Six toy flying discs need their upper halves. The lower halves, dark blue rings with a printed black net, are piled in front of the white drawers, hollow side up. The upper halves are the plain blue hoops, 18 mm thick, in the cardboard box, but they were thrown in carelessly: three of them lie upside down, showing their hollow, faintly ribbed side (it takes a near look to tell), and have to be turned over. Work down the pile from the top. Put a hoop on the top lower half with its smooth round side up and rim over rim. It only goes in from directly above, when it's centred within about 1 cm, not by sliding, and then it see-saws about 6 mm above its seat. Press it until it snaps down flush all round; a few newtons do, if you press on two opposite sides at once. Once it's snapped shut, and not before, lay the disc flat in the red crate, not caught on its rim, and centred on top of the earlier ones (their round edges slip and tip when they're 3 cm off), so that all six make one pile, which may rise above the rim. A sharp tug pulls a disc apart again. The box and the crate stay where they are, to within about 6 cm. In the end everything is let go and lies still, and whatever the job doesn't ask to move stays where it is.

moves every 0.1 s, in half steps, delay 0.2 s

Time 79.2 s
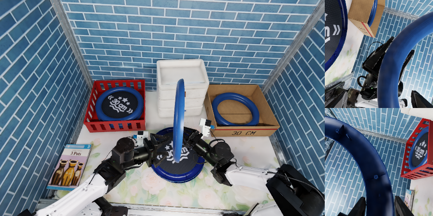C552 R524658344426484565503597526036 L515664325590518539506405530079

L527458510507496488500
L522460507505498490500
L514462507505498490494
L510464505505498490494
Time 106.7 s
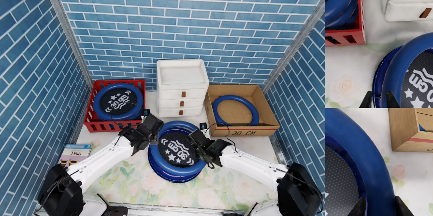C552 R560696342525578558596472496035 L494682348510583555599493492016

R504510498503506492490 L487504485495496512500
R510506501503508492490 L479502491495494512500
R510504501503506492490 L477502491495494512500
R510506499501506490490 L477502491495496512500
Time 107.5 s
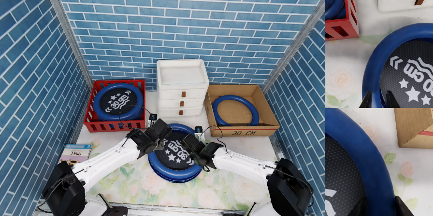C552 R558699341527577558595470494035 L495683345507584554600497492016

R504500498 L496502496
hold
hold
hold
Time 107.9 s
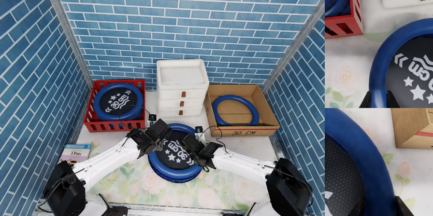C552 R559698341529576559595469493035 L494683344504585552600500492016

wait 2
R498506504 L502502500498500500500
R496510506500500502490 L502506498494500498500
R499522510 L502512496488502499500
R499528512 L499518492484502499500
R501536510 L501522490478504499500
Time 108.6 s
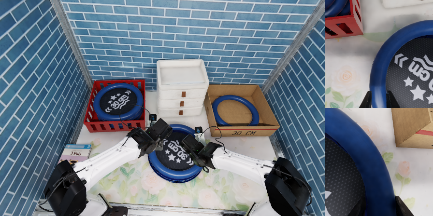C552 R559700341530576558595468493035 L494684344504586551600501492016

R502538506 L499526490474502500500
R504530504 L501526490472502500500
R504522504500500502490 L501528488470504500500
R502514504498500502515 L501528486470504498500
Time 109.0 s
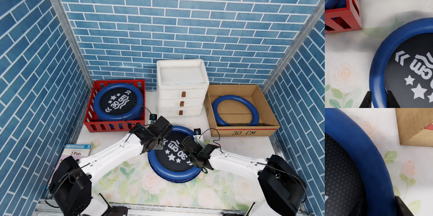C552 R559705341530576558594468493035 L495686345503590544600501493016

R506514500496498500515 L499526484470504498500
R507514491488498501512 L499526484468504498500
R507518482480498503500 L501526484468504500500
R506512472464498508500 L499528484468504500500
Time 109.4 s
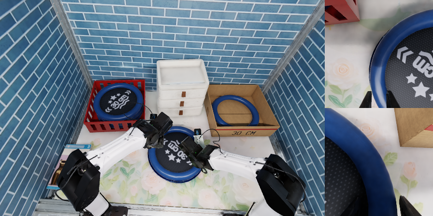C552 R559705342530574560595468492049 L495689345502594534600500493016

R505502462453498515500 L499528480468504500500
R501488456439500522500 L497526480468504498500
R497474454432502531500 L497524482468504498500
R491468460428504537466 L499524482470504498500
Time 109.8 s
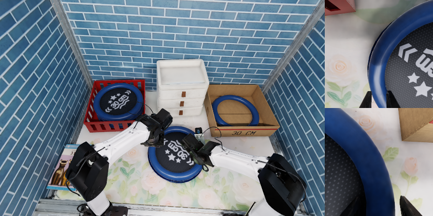C552 R560704341527584547596472495049 L495693345502598521600500493016

R491476458426504539466 L499526482468504498500
R493498460428502535482 L499528484472504498500
R494512462432500533500 L499528486474502498500
R492522470448500527500 L501530488478502497500
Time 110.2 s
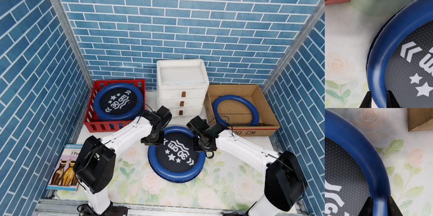C552 R559697343511597523599490492016 L495697346502600510600499493016

R491524481461498523500 L503530490484502497500
R491528485477496516500 L503536492488502497500
R489532493487496513500 L504540494492502497500
R489542493493494511500 L502552494494502494500
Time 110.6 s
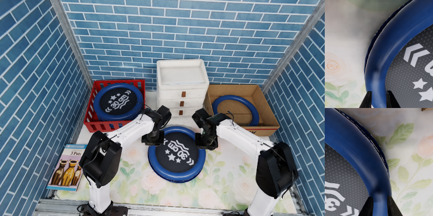C552 R560701343503600504599497490016 L495701346501600504600499493016

R491554493495494508500 L499564490492502497500
R495564486490494507500 L495568486492502499500
R499578482488496505500 L493582478488502501500
R502578476484496501500 L490582475484502503500
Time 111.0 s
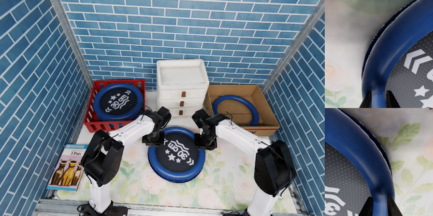C552 R559703343502600505600499490016 L496703347502600505600498493016

R504574468480496501500 L488572471482500503500
R508548463476496500500 L488550473484500503500
R511522459474496498500 L488530475486500503500
R518488469478494497500 L495506486502496494540
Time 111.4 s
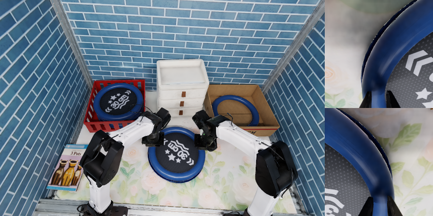C552 R559704343501600507600500490016 L496704347503600506600497493016

R525452480484494497500 L504484498517494487540
R547428513498498498540 L508468505536492476521
R565412544514500499540 L515446521558488464500
R597416568526502496523 L516448525569486459500
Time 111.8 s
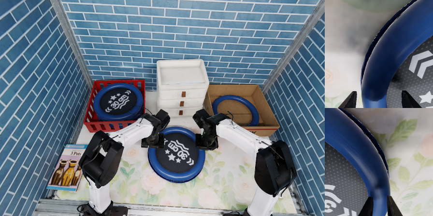C552 R561699344503600503600498490034 L495706346505599510600495494055

R618418582534504494500 L520458527571486457500
R628428594538504494500 L518476525567486459500
R631440604540502493500 L518482527566486460500
R629452610542502495500 L516490527560488462500
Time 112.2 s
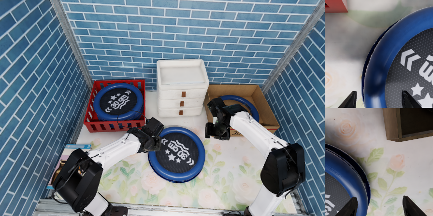C552 R576690354506599514598497483057 L494702346518591537598482495055

R628460616542500495500 L516494527556490464500
R630472620540500493500 L514500523548492469500
R630482622536500494500 L511504517540494473500
R630494620534500494500 L511504513531496480500
